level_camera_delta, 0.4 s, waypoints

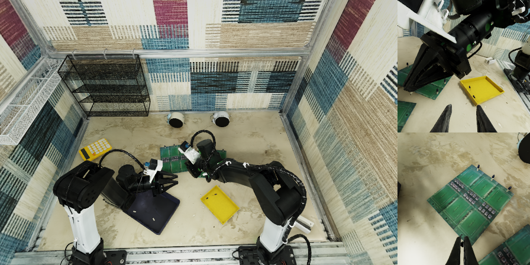R -55 803 483, -62 64 45, 59 0 81, 4. L -104 779 391, 99 4 14, 15 -25 -96, 30. Camera 884, 0 77 63, 100 1 0

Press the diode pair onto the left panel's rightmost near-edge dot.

R488519505502506502496 L490493497490487500495
